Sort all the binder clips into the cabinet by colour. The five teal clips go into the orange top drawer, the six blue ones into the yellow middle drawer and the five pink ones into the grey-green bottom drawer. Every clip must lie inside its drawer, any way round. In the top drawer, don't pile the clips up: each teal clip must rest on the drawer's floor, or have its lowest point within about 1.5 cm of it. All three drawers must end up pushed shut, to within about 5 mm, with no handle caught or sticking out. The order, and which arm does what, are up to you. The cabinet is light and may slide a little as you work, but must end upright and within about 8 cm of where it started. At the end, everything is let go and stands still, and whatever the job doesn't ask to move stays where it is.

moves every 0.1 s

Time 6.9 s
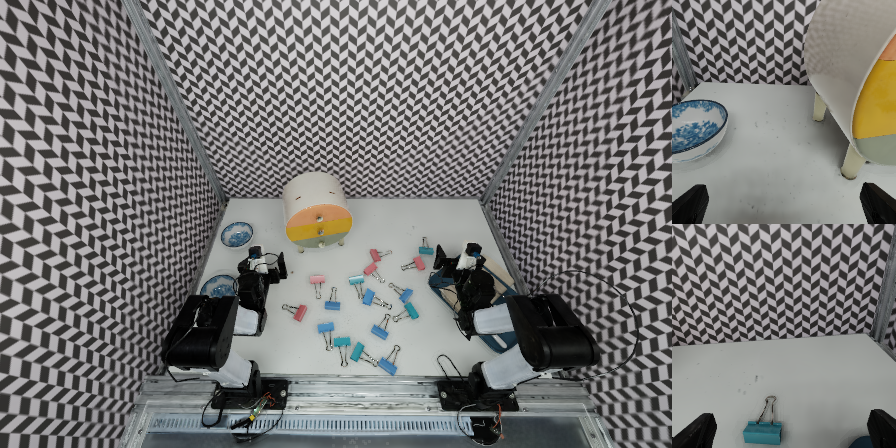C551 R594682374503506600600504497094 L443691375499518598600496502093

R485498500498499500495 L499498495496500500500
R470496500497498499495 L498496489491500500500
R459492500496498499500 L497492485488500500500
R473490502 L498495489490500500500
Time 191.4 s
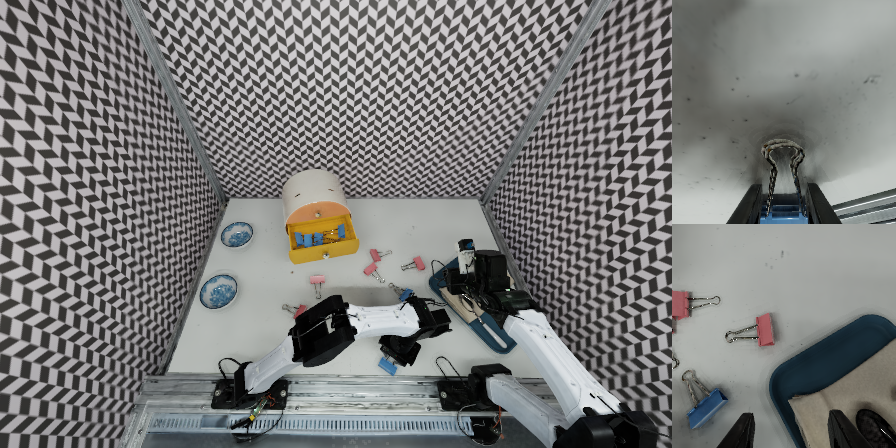C551 R587683352492570571599501511046 L541721298489598486582501443023

L501501502501502499482
L500501502501501500488
L500501502501501500488
L500501502501501500488
L502485504
L504469507
L505453511502502499490
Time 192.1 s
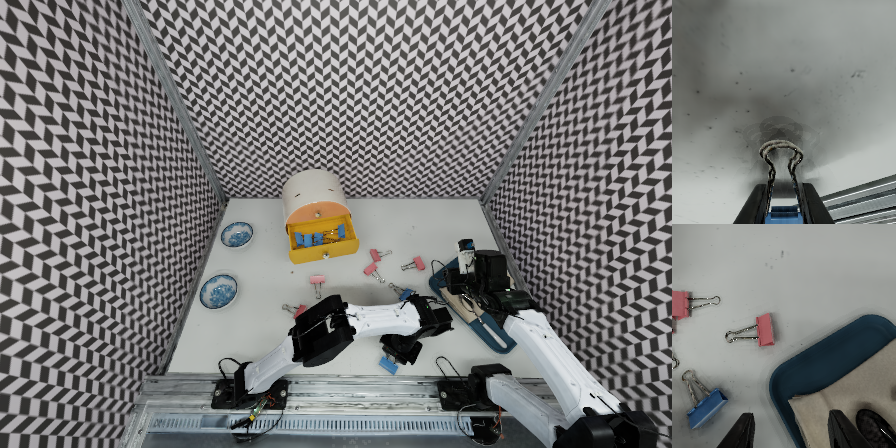C551 R587683352492570571599501511046 L543717299490598486582500443021

L504445514502502499490
L486449525503506498490
L470453536504510497490
L461462543505511496490
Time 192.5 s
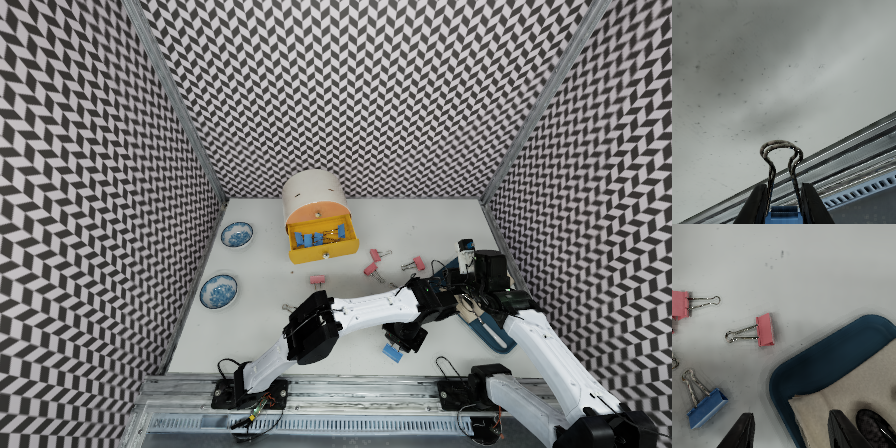C551 R587683352492570571599501511046 L542702305495599489579497439021

L462468545506512495490
L468475540507513494490
L481486526505512496490
L483488526505512496490
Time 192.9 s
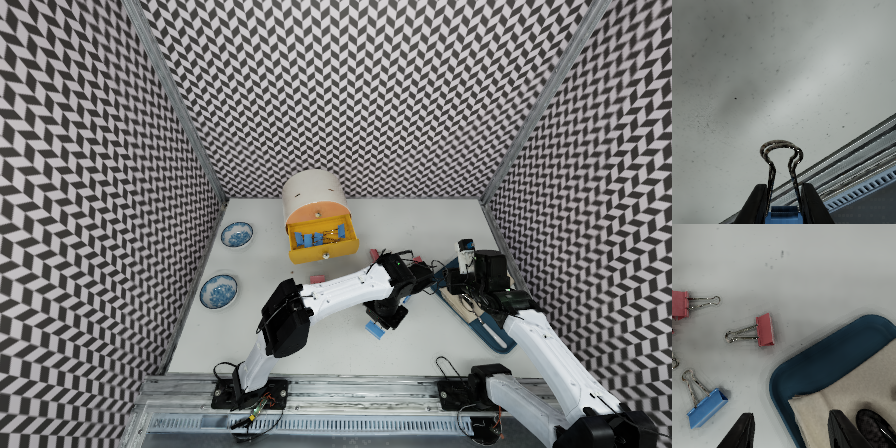C551 R587683352492570571599501511046 L532694315499600493574496433021

L483486530506512495490
L477482536507512494490
L483482531506509494490
L484481531507510493490
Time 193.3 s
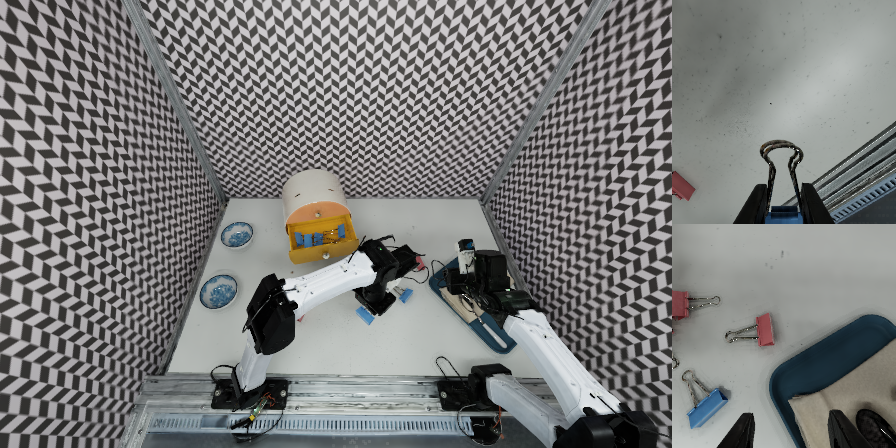C551 R587683352492570571599501511046 L525688325504600498568496427021

L483482530507511494490
L479482534507512494490
L483484529506509495490
L483483530507510494490
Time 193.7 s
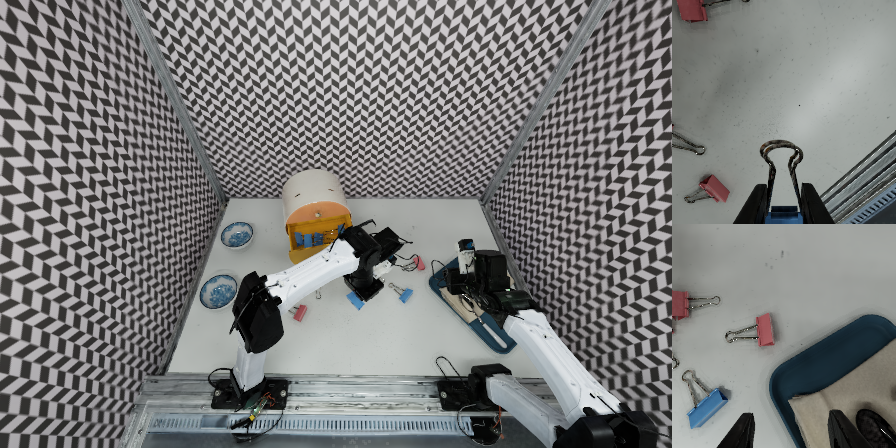C551 R587683352492570571599501511046 L519683333509600502562496422021

L482483529507512494490
L480480534508513494490
L484483528506510495490
L485482528507510494490
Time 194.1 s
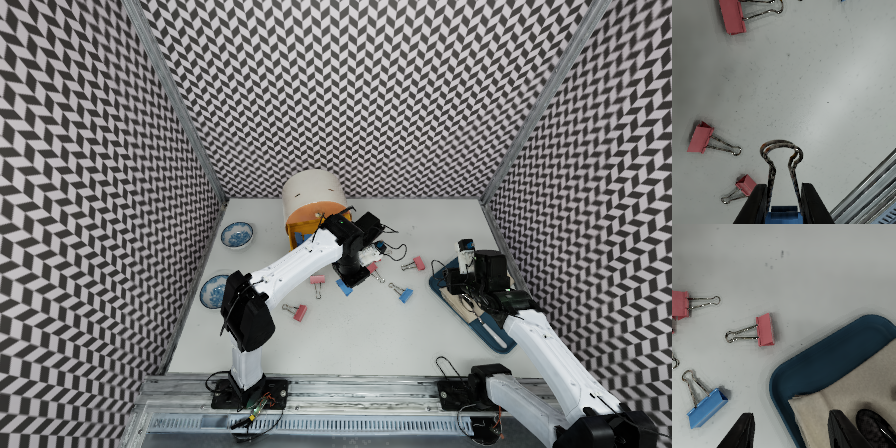C551 R587683352492570571599501511046 L512679341512599506556498417021

L486479530508512493490
L484473535509513491490
L488474530508510491490
L490473530509511491490
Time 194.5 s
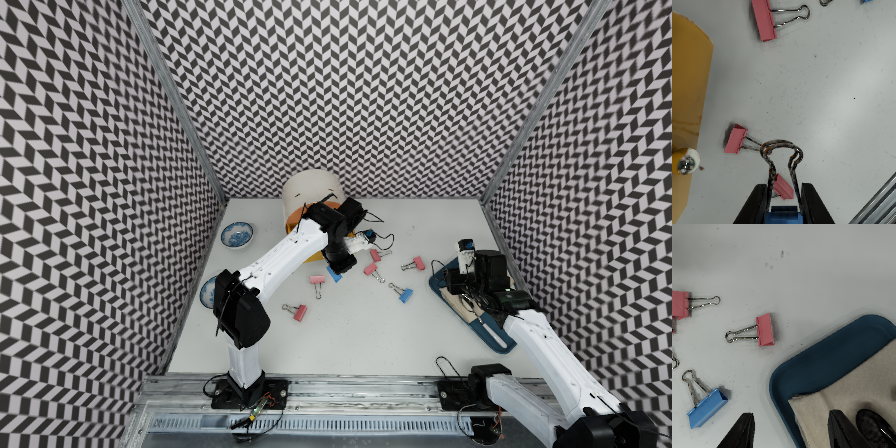C551 R587683352492570571599501511046 L505675350516598510550501413021

L489473529508512491490
L486470533509513491490
L488475528508510492490
L487480527507511493490
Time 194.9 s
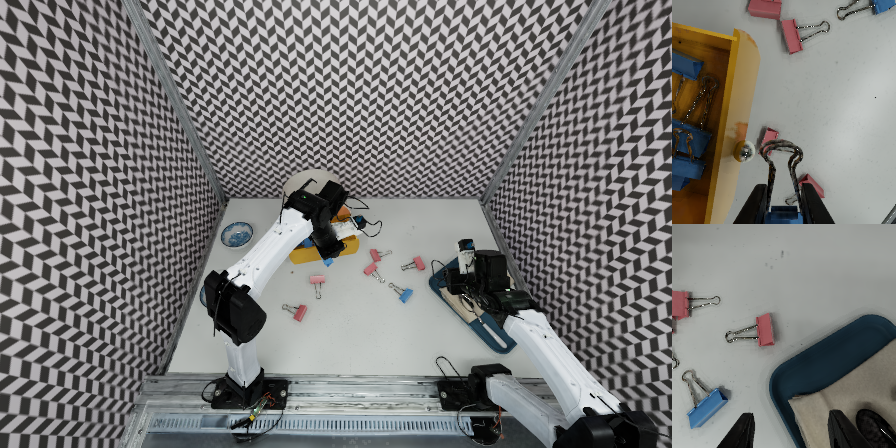C551 R587683352492570571599501511046 L500669358522596516544505410021

L487482527506512494490
L484478534507513493490
L488485530506510494490
L488495529503511495490
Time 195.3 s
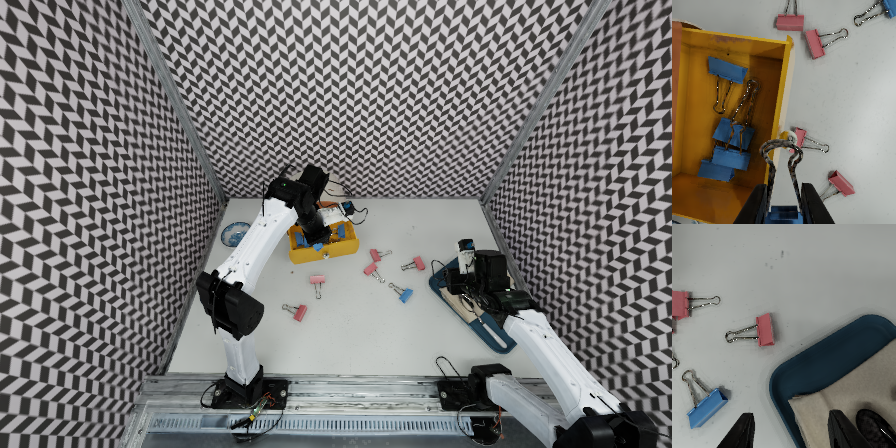C551 R587683352492570571599501511046 L493661366528594522537510408021

L486500529501512496490
L484498534502513495490
L485498530502510496490
L490506521499510497490
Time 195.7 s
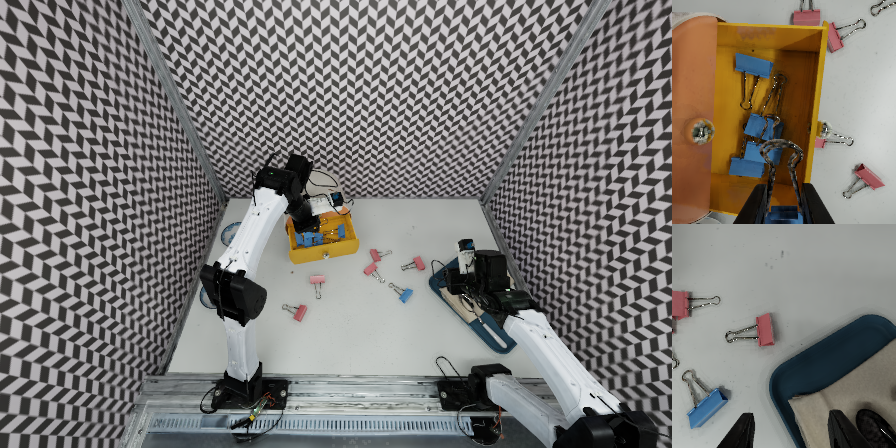C551 R587683352492570571599501511046 L486660375530593522531512406021

L495511515497509498490
L495515514496507498490
L493515514496505498490
L494513513497504498490
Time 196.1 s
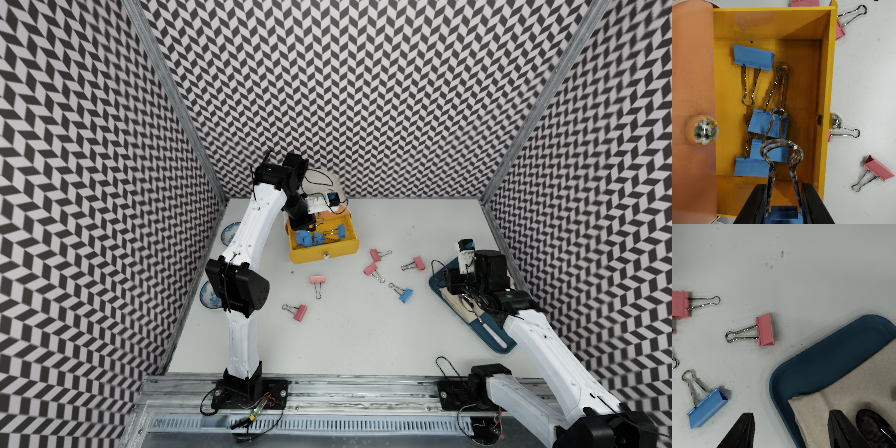C551 R587683352492570571599501511046 L483663377530594517526509404021

L497510512498504497490
L498509512498504497490
L498509512498504497490
L497510512497503497490
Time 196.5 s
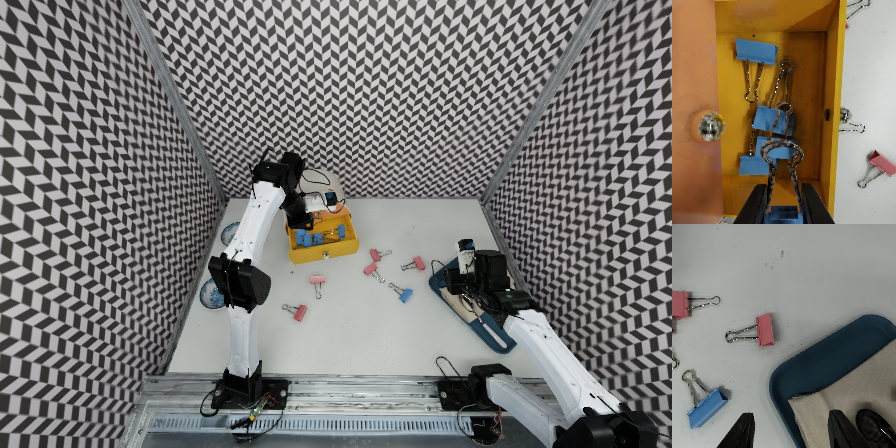C551 R587683352492570571599501511046 L482664379530594516524508403021

L498511511497503497490
L500509509497502497490
L501507507498502497490
L502506506499502496490
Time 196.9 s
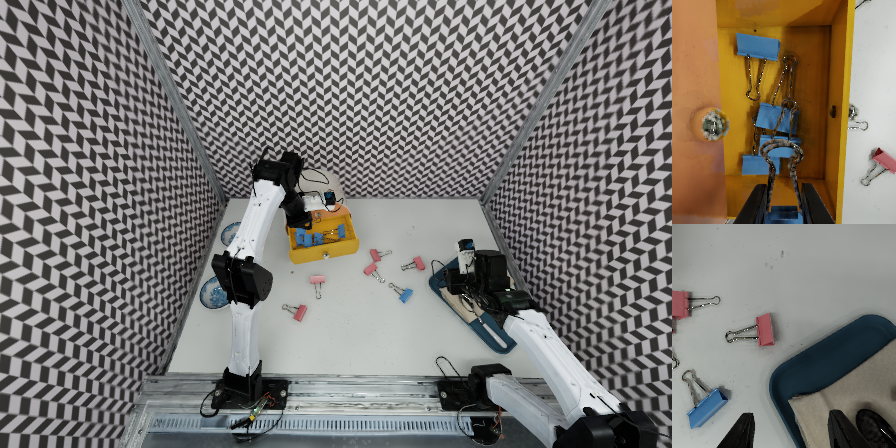C551 R587683352492570571599501511046 L480665381529595514523507403021

L502506505499502496490
L502506505499501496490
L502506505499501496490
L502505506499501496490
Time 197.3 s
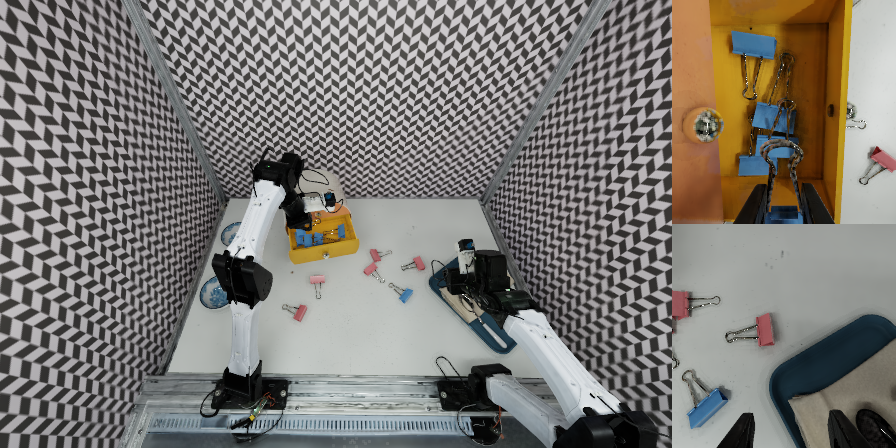C551 R587683352492570571599501511046 L480666380529595512522506403021

L503503507500501496490
L502502507500501496490
L502502507500501496490
L502502507500501496490
L502503507500501496490
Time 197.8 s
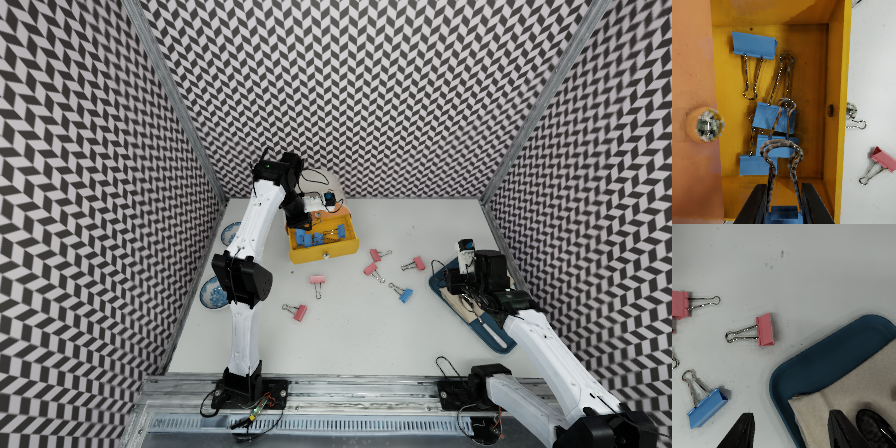C551 R587683352492570571599501511046 L480666380529595513522506403021

L503504507500501496490
L502504506500501497490
L503505506
L503504506
L503504506
L503504506
L503505506
L503504506
L503505506
L503504506
L503505506
L503504506
L503505506
L502515503500503497490
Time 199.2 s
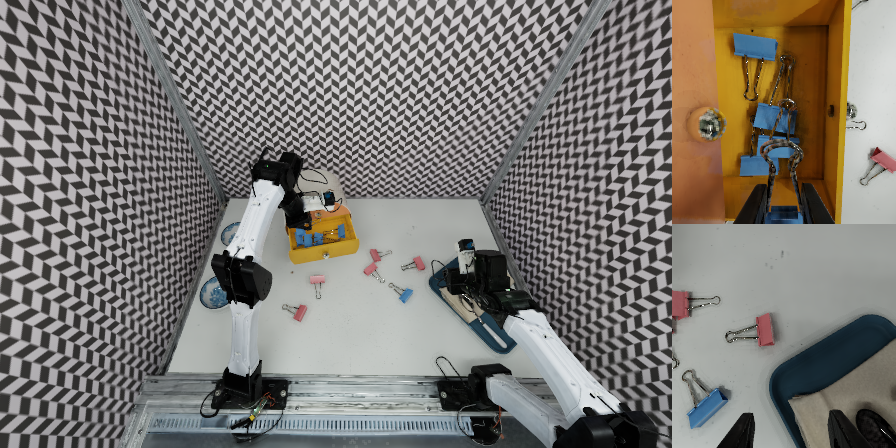C551 R587683352492570571599501511046 L480665380530595513522506403021

L501525501501506496490
L499531499502505496490
L497523503507504495490
L498514508510503494490
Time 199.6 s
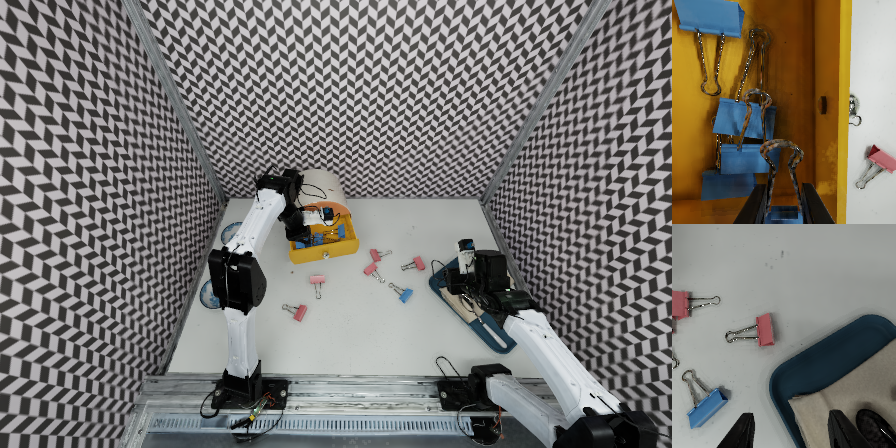C551 R587683352492570571599501511046 L478680376530595504519499402021

L498513509510502494490
L500511510509502495490
L500509508507501496490
L502501509507501496514
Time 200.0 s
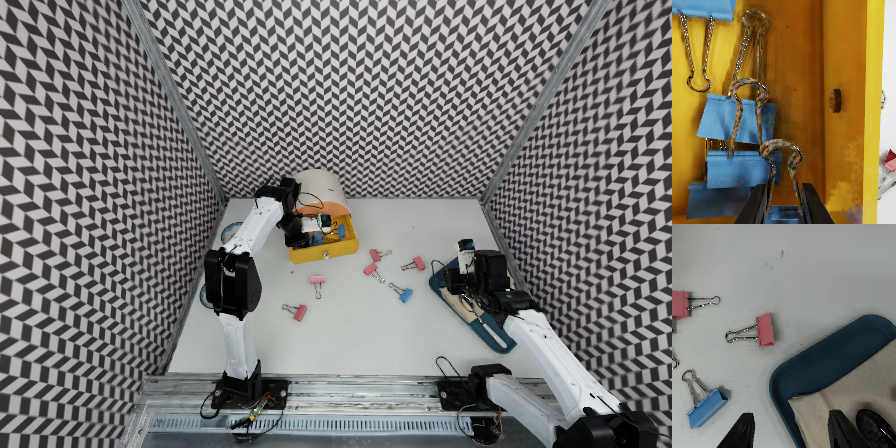C551 R587683352492570571599501511046 L477686376531595507518501402021

L502494507507501496512
L502490506506501496510
L502490504505501496500
L501492503503501496500
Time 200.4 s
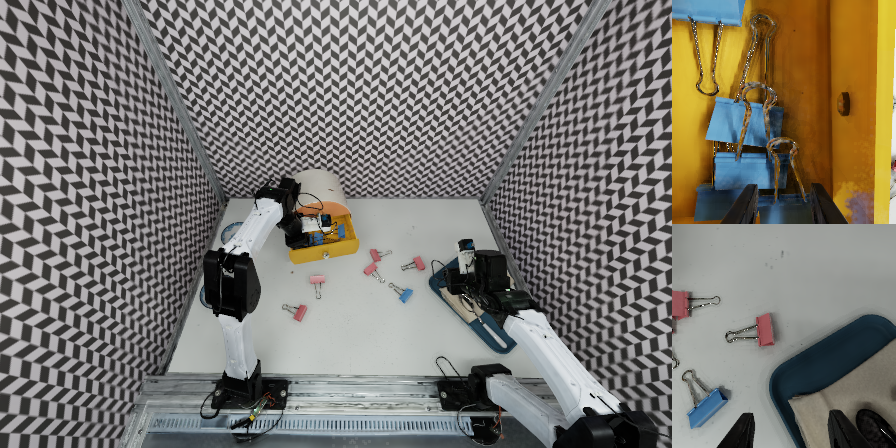C551 R587683352492570571599501511046 L478686378532594510517504402031

L501494502503501497500
L504478504503500497500
L507463506503500497500
L510449509503500497500
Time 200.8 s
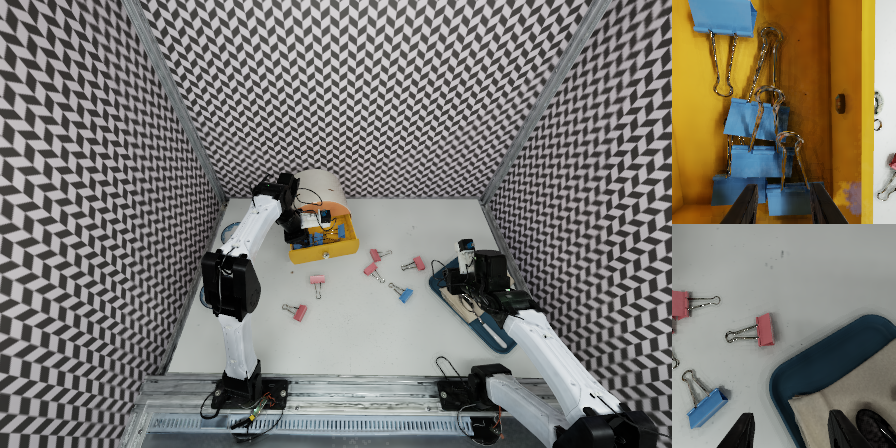C551 R587683352492570571599501511046 L478681378532594512517506402032

L512450508
L521474493496504497500
L532494479494509497500
L532505475493510497500
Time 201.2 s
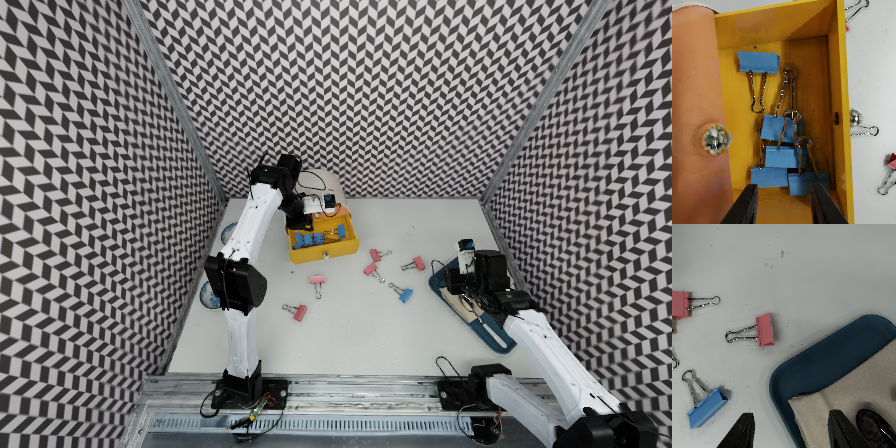C551 R587683352492570571599501511046 L484666380535592516513512402032

L537506477498512495500
L537505478502512493500
L540503478506513492500
L545496481510515490500
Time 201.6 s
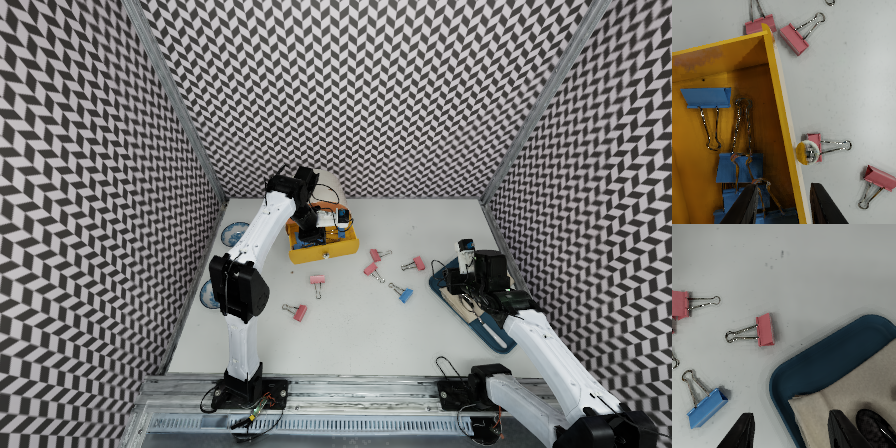C551 R587683352492570571599501511046 L493671371538592507502507400032

L548492484513516489500
L547495486512516489500
L547501487510516490505
L547504489509516491505
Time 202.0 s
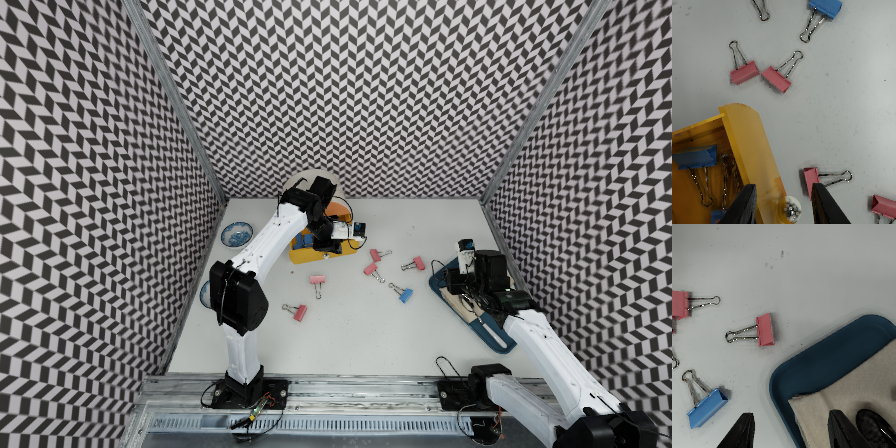C551 R587683352492570571599501511046 L506673364545589507487515402035

L547507489508516492500
L547509490507516493500
L546513491505517494500
L545519492503517495500
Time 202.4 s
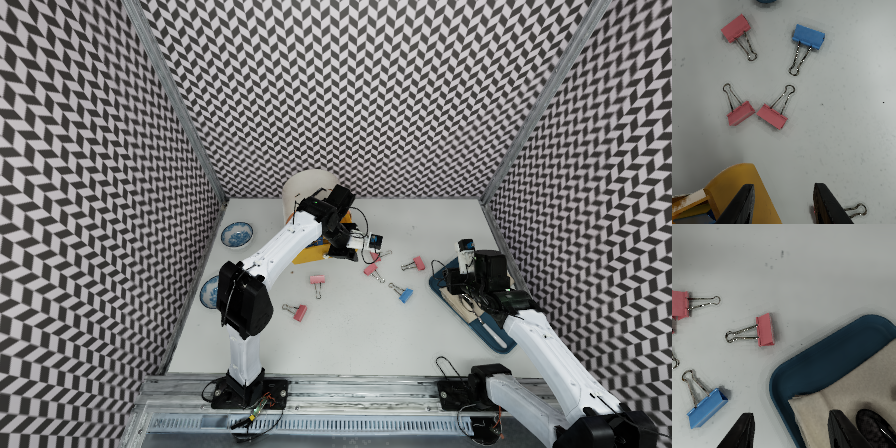C551 R587683352492570571599501511046 L519675359549587505473521406036

L544530495499517498500
L544534497497517499500
L544531498497517499500
L541529496496517499500
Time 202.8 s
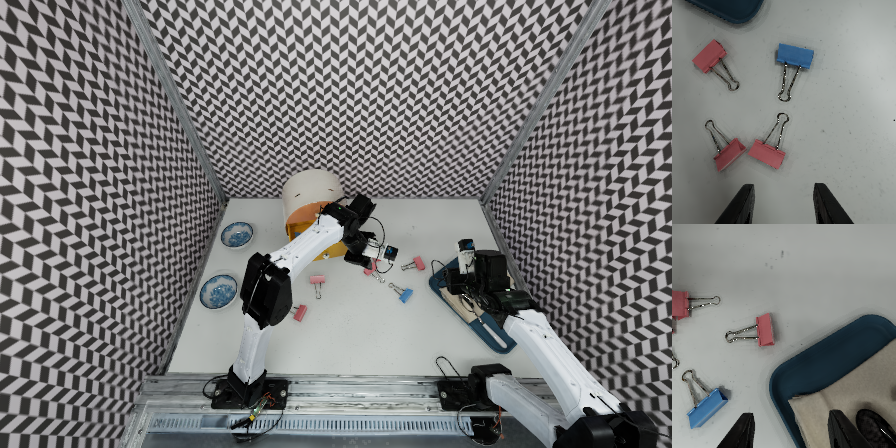C551 R587683352492570571599501511046 L531686358548588495458518411036

L540529493495518499500
L538531492494518499500
L536535490493517500500
L531534488492516500500
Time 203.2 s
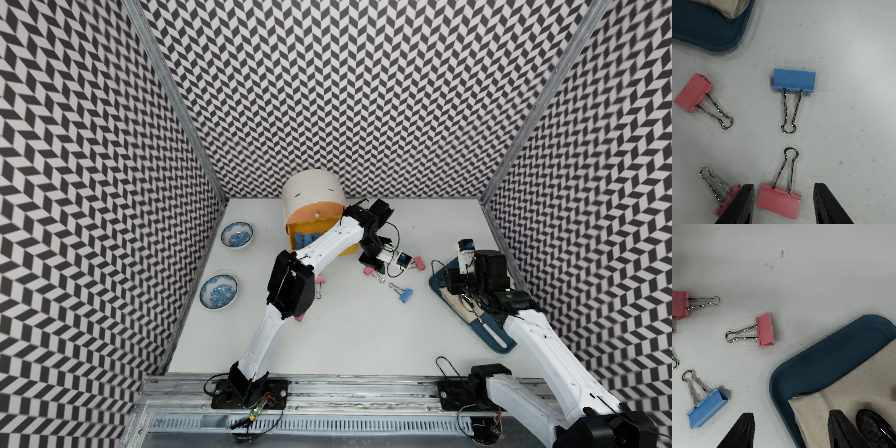C551 R587683352492570571599501511046 L542695358545588485444515418036

L526531488492514500500
L521525488493512499500
L514522487494508499500
L510520487495505499500
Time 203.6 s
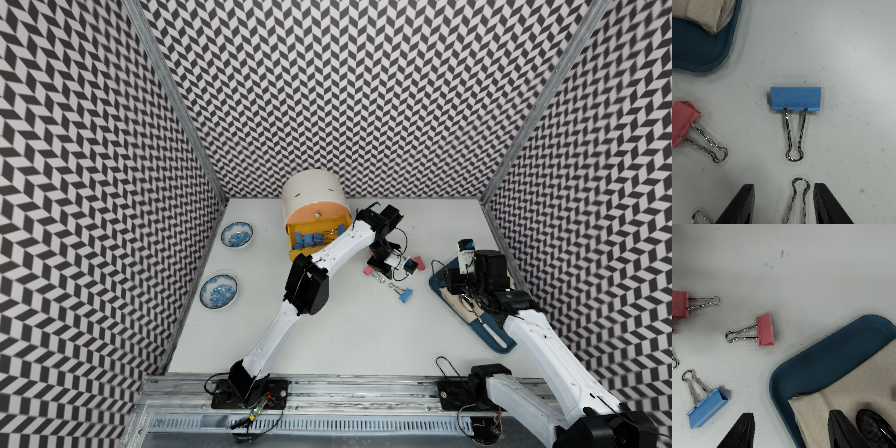C551 R587683352492570571599501511046 L548702356543588478437512423036

L509518488496504499500
L509518491496503499500
L510516493497503498500
L509518493497502498500
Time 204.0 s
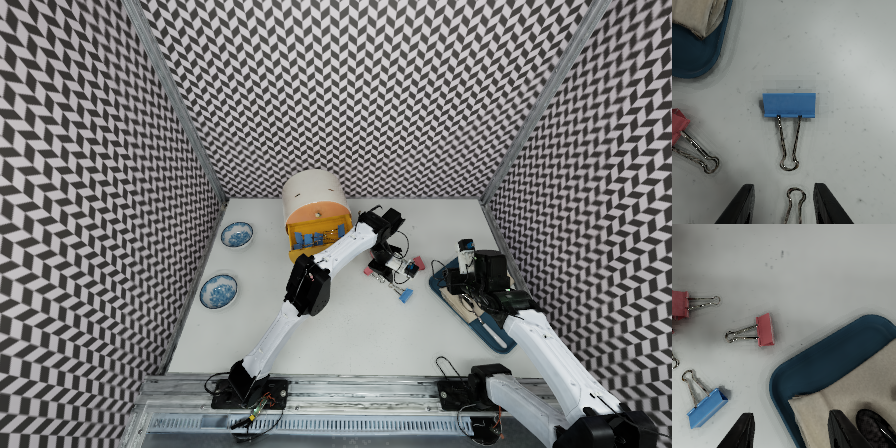C551 R587683352492570571599501511046 L548703355542588477436511424036

L509521493496502499500
L509522492496502499500
L509517493497502498500
L508515494497502498500
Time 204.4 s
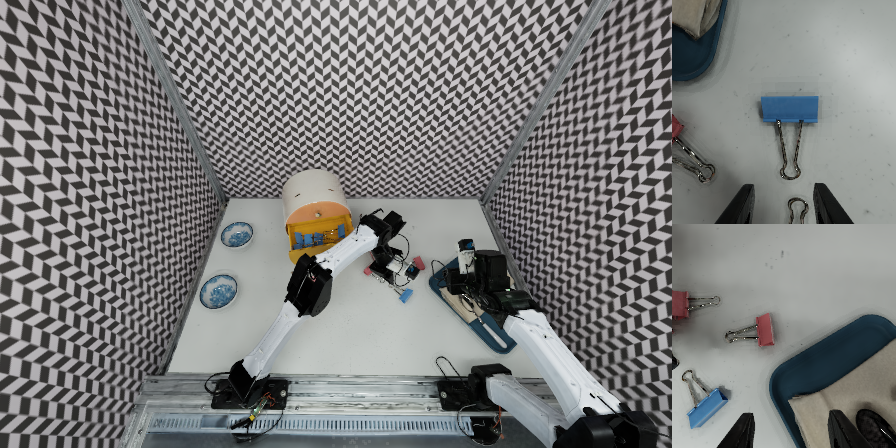C551 R587683352492570571599501511046 L549706354542587477435511424036

L506514494496502499500
L506510495497502499500
L506510495497502499500
L506509495497501498500
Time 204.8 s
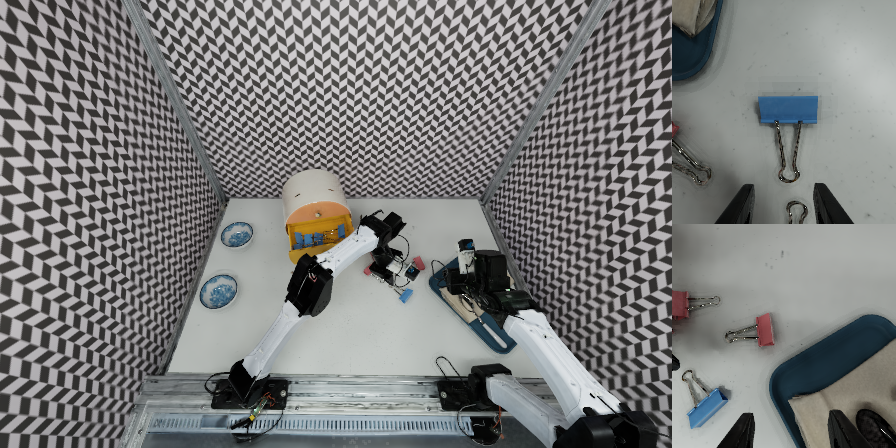C551 R587683352492570570599501511046 L549707354542588476435511424036

L506509495497501498500
L506509495497501498500
L505508494497502499500
L505508494497502499500
L505508494497502499500
L506508495497501498500
L506508495497501498500
L506508495497501499500
L505508494497502499500
L505508494497502499500
L505508494497502498500
L505508494497501499500
L505508494497501499500
L505508494496501499500
L505508494497502499500
L505508494497502499500
L505508495497502498500
L506508494497501499500
L505508494497501499500
L505508494497501499500
L506510494494495500500
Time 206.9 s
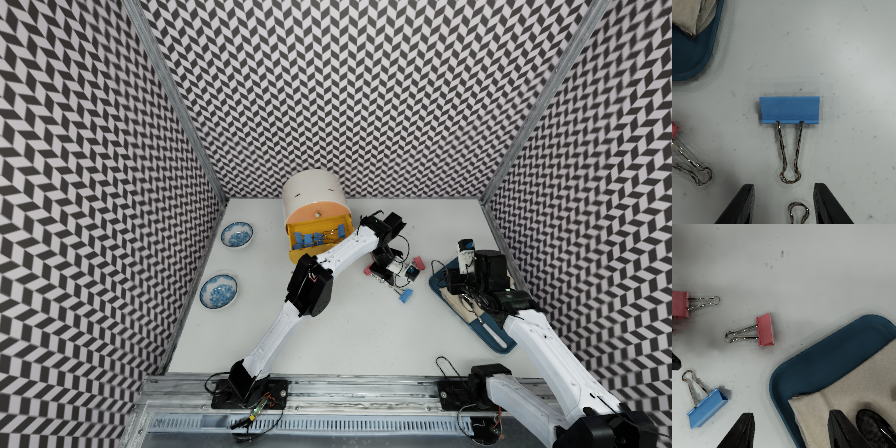C551 R587683352492570570599501511046 L550707354542587477436511424036

L506513493492489502500
L507516491490483503505
L508515491490480503505
L512516493492481501500
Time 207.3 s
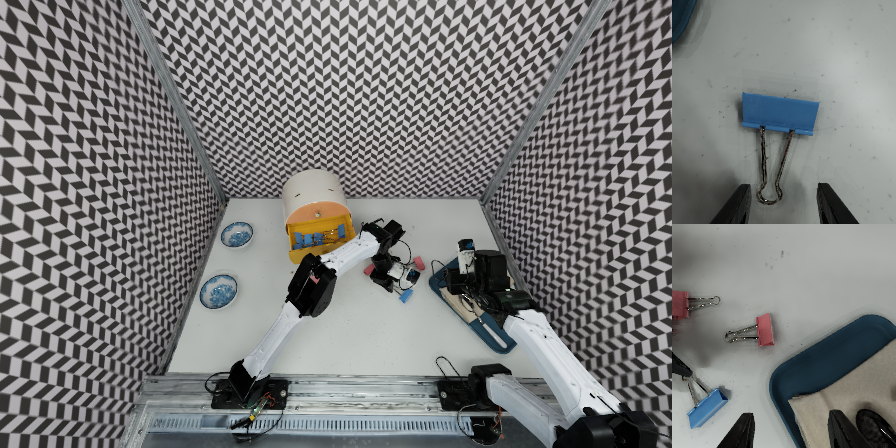C551 R587683352492570570599501511046 L549716351540588474447498415040

L517512496496483499500
L519510499499488497500
L518513499500492497500
L514515498500496498500
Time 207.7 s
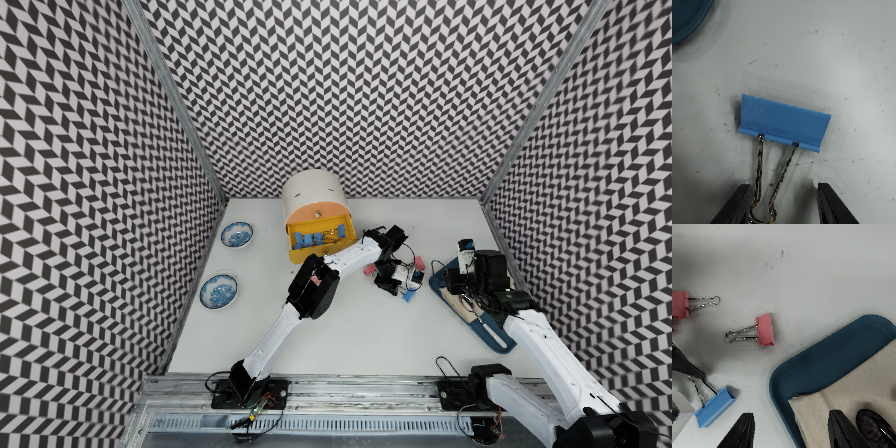C551 R587683352492570570599501511046 L554718351544587477457498410040

L509517497
L504517496
L502517495
L501517495498499502467
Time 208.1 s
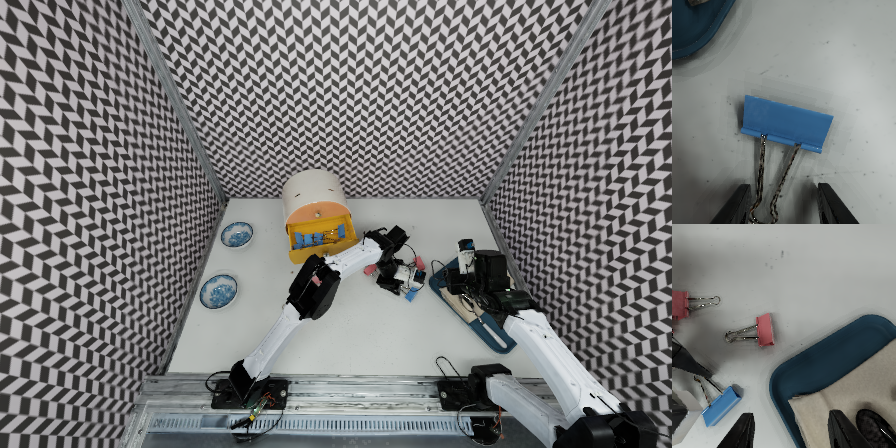C551 R587683352492570570599501511046 L556718352546586479458500409033

L500517495498499502467
L499517494498499503483
L498517494498500503500
L498517494498500504500
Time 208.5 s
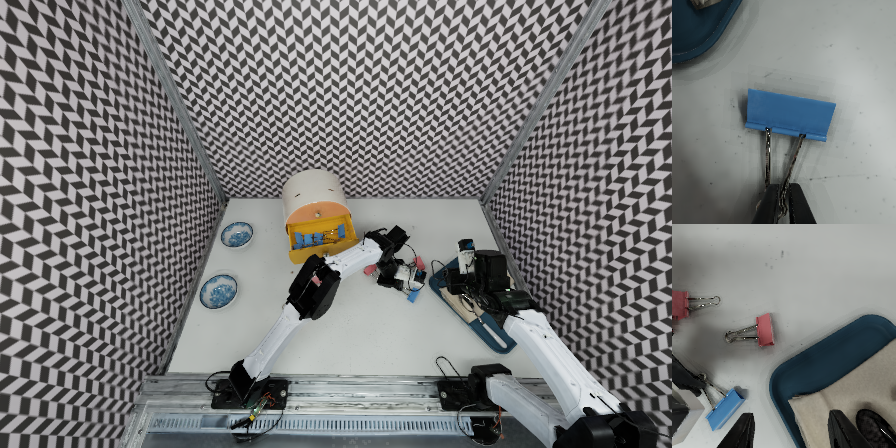C551 R587683352492570570599501511046 L556718352547586479458501409006

L498517494498500504500
L493502496498500504500
L488487499498500504500
L484472502498500503500
L482458506
L476446512504496502500
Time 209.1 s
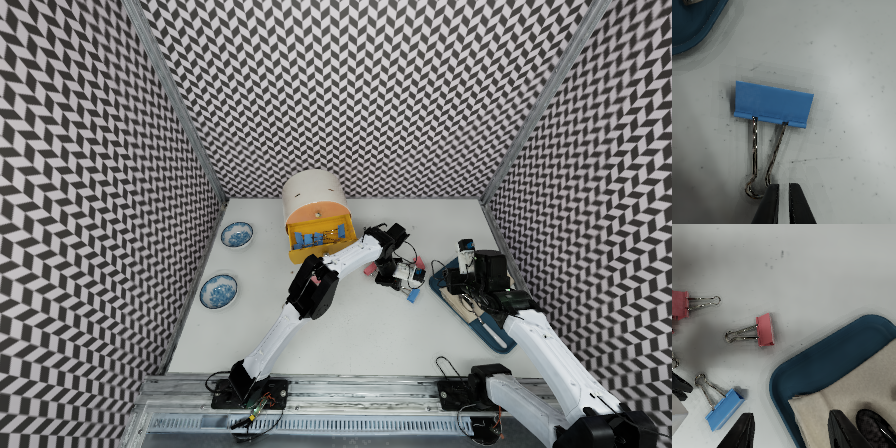C551 R587683352492570570599501511046 L552714351543587476458496409006

L468438515507492503500
L458433515511488505500
L453435515513485507500
L449442515514482508500
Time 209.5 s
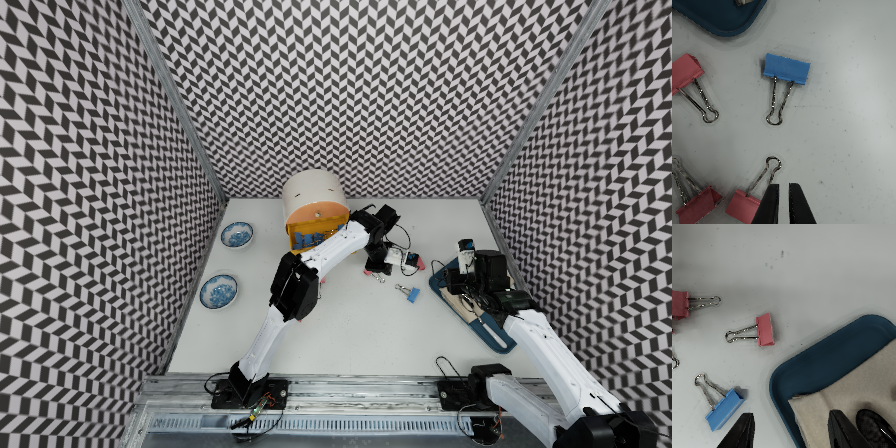C551 R587683352492570570599501511046 L543696355542590487466503406006

L448449516514480509500
L446455519513479509500
L446455521513479509500
L444457524513479509500
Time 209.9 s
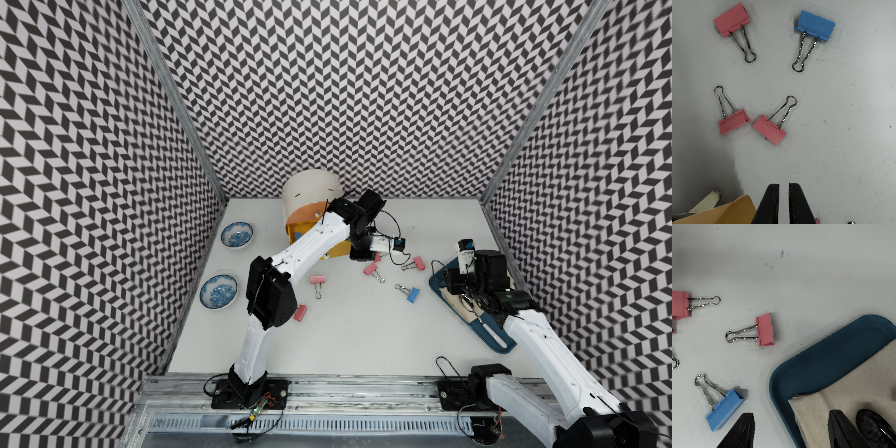C551 R587683352492570570599501511046 L527678361536593509484516403006

L441459525512479509500
L446465527511481508500
L451469528510484506500
L456472527509486506500
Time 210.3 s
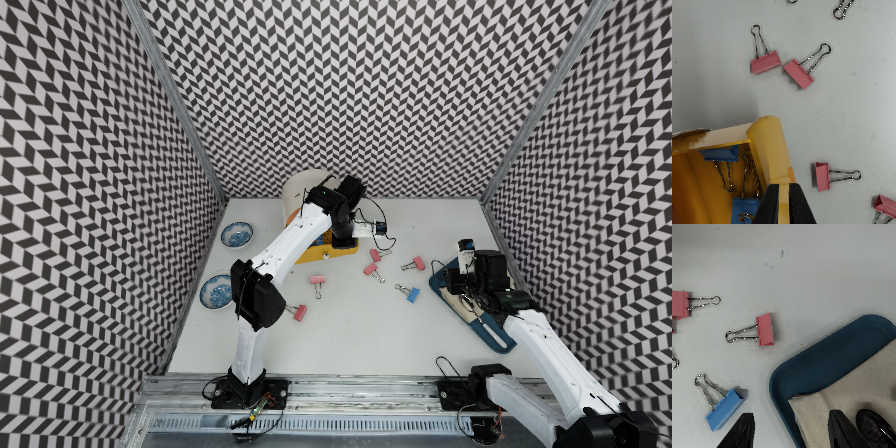C551 R587683352492570570599501511046 L513670367526594521498523403006

L458478527507488506500
L461481528506490506500
L465490527504491506500
L471500524501493507500
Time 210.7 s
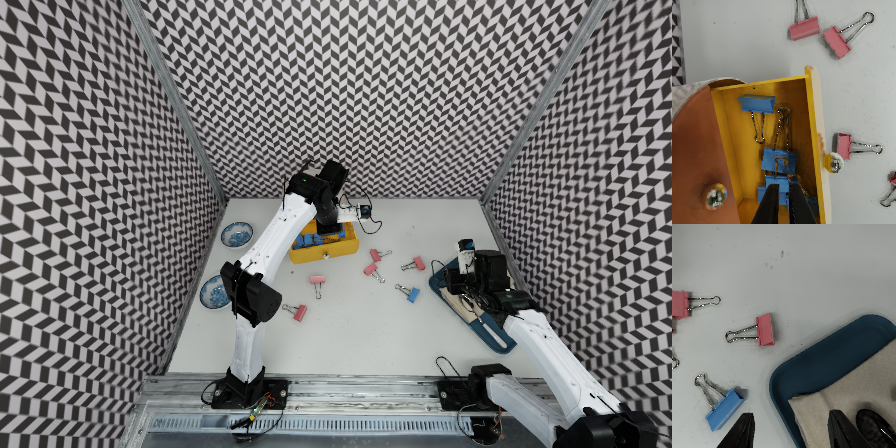C551 R587683352492570570599501511046 L499661376519593532509530405006

L478512520499495507500
L483515517499497506500
L485514515499498505500
L488511515500498504500
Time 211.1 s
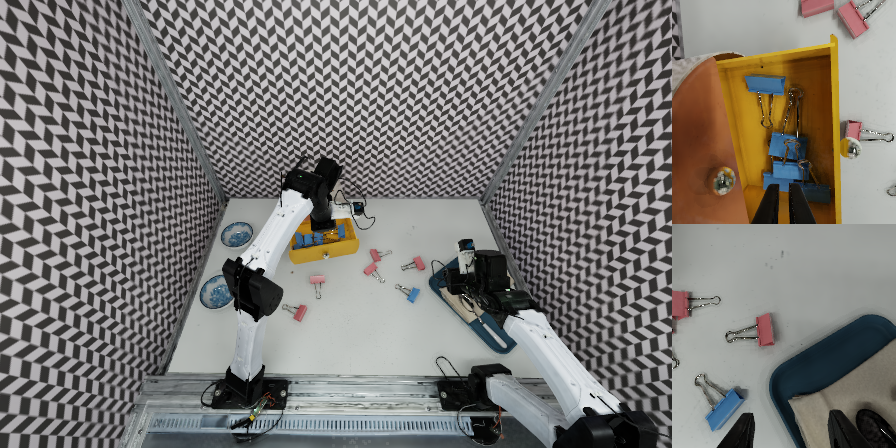C551 R587683352492570570599501511046 L494663380514594531511529405006

L490512515500498504500
L491511514501498503500
L492509514501498503500
L491508514502498503500
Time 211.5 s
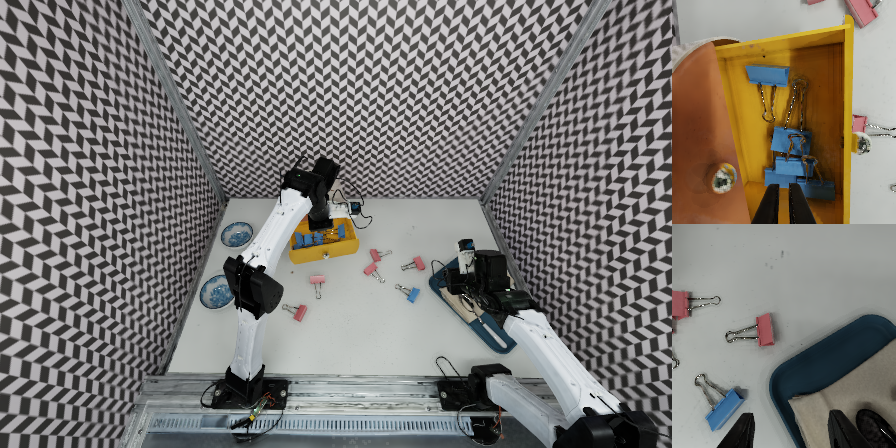C551 R587683352492570570599501511046 L492665381512595530512529405006

L492508514501498503500
L494508513
L497508512
L498507510
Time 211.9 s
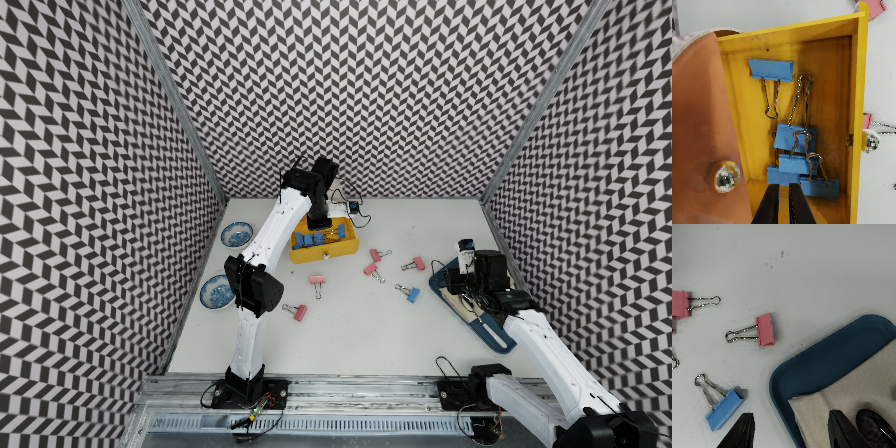C551 R587683352492570570599501511046 L491666382510595530513529405006

L498505509
L498504509
L498505509
L498505509
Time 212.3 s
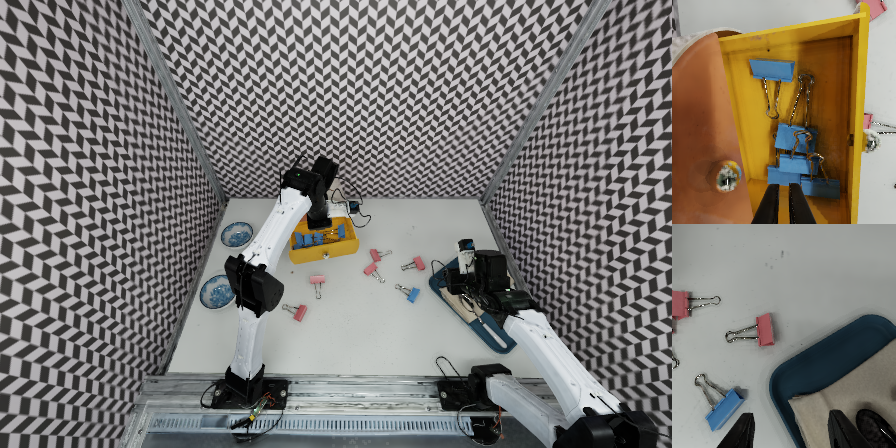C551 R587683352492570570599501511046 L491666383510595531513529405006

L498506508
L498506508
L498506508
L498506508
L498506509
L498506508
L498506508
L498506508
L498506508
L498506508
L498506508
L498505508
L498505508
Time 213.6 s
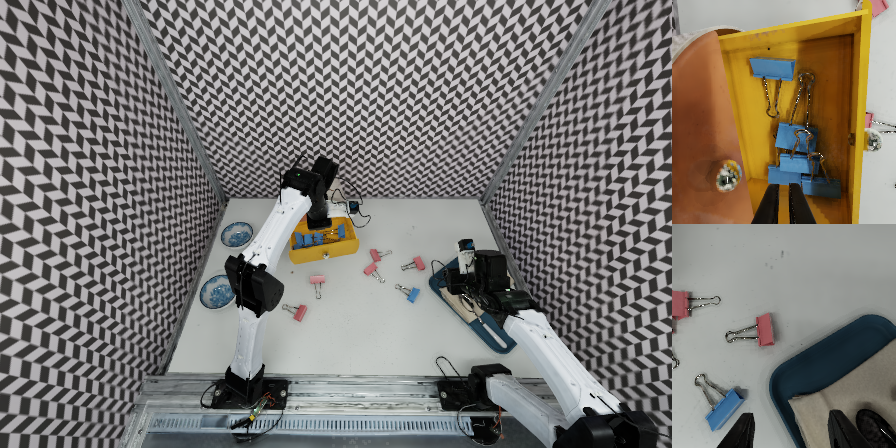C551 R587683352492570570599501511046 L491666383510595531513529405006

L499505508
L499504507
L499503507
L499503507
L499503507
L513504500501504498507
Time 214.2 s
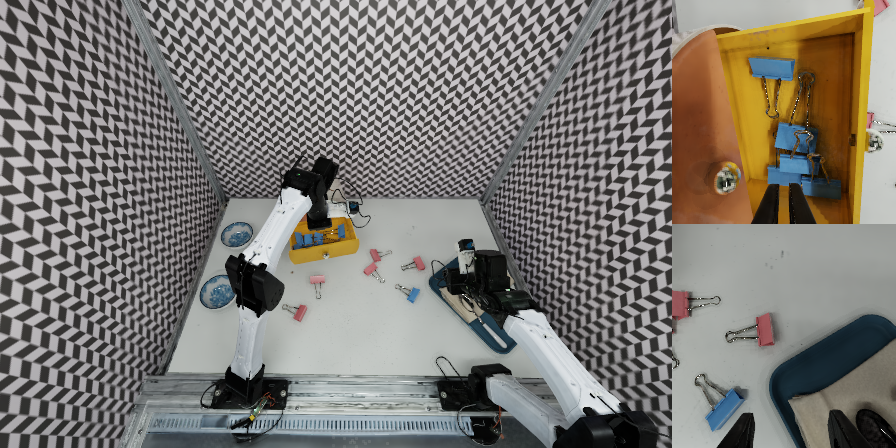C551 R587683352492570570599501511046 L491666383510595530513529405007

L526505493500508496507
L538507486499512494505
L535502487500511494500
L539499485500512492508
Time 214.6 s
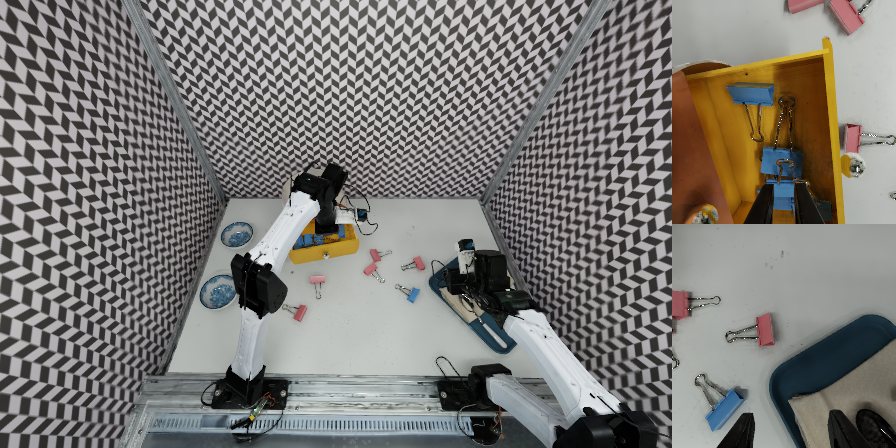C551 R587683352492570570599501511046 L497670380512596526506526404012

L540497484501512491508
L544499481500513490505
L537497483500511491500
L538496484500512490507
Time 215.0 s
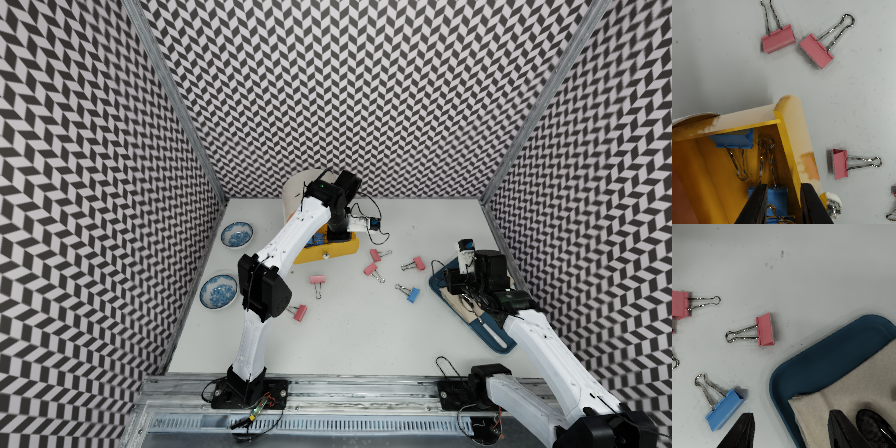C551 R587683352492570570599501511046 L508673375520596522497523403020

L538498484500512490507
L543503481499514490500
L536502484499512492500
L538505484499513491505
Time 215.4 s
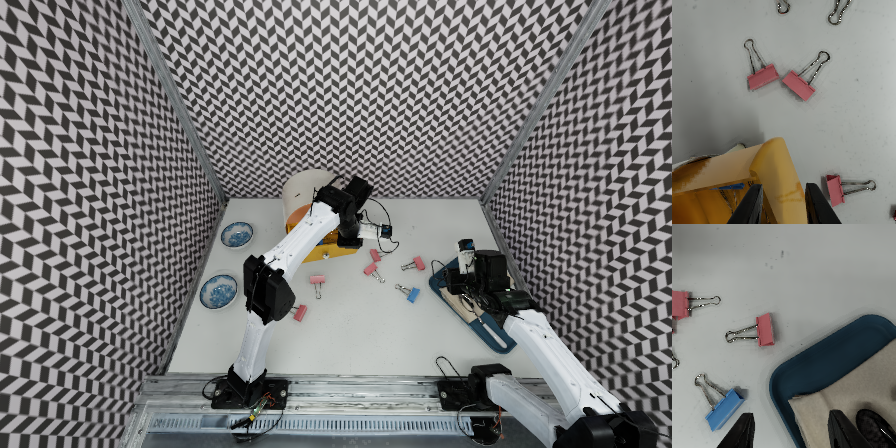C551 R587683352492570570599501511046 L518675369528594518486522403027

L538511485497514492505
L543519483496515492500
L537517486496513493500
L537524486494513494500
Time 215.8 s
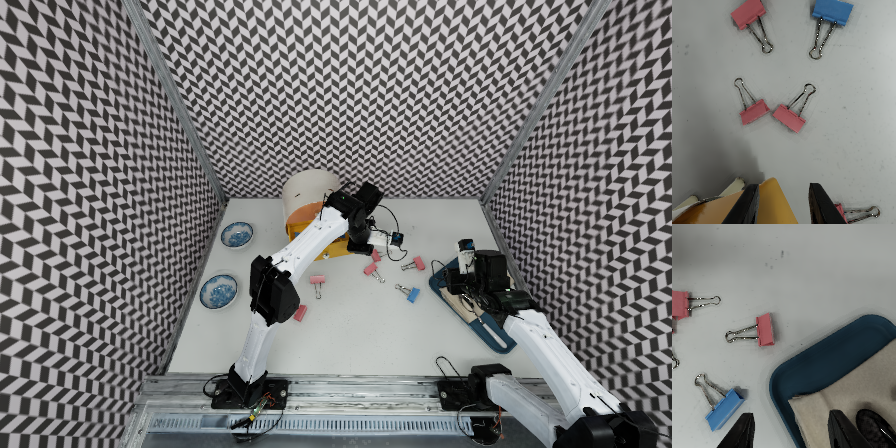C551 R587683352492570570599501511046 L527676365535593513477521405030

L536530487493514494500
L540534485492515494500
L534527487494513494500
L536525487494513493506
